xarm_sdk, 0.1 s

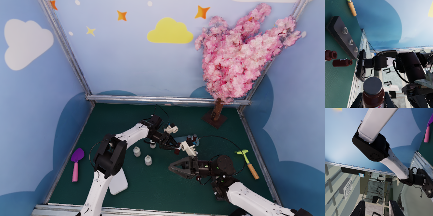R 172 -41 278, 0 99 11, 13 11 -99, 31. L 323 -79 154, -49 -87 -8, -11 -2 99, 25. Camera -56 -1 860, 68 0 -73, -1 -100 0
right.set_servo_cartesian([172.1, -41.2, 277.6, -83.6, -7.5, -1.0])
right.set_gripper_position(287)
left.set_servo_cartesian([323.1, -78.5, 154.1, 94.3, -4.8, -29.6])
left.set_gripper_position(229)

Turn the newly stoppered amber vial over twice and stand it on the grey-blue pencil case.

right.set_servo_cartesian([172.1, -41.2, 277.6, -83.7, -7.4, -1.0])
right.set_gripper_position(293)
left.set_servo_cartesian([321.0, -78.3, 155.8, 94.6, 29.7, -26.9])
left.set_gripper_position(0)
